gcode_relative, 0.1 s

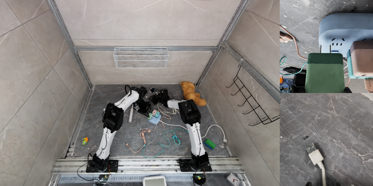R 557 -50 21, 57 63 -53, 74 -67 0, 25. L 328 -15 108, -31 -53 -79, 86 -51 0, 40. Camera -121 67 886, 65 -1 -76, -1 -100 1

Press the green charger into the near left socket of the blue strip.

T1 G91 G1 X-0.1 Y-0.2 Z-0.4 A0.0 B0.0 C0.0 S25.2
T2 G91 G1 X0.3 Y-0.9 Z-0.3 A0.0 B0.0 C0.0 S0.0
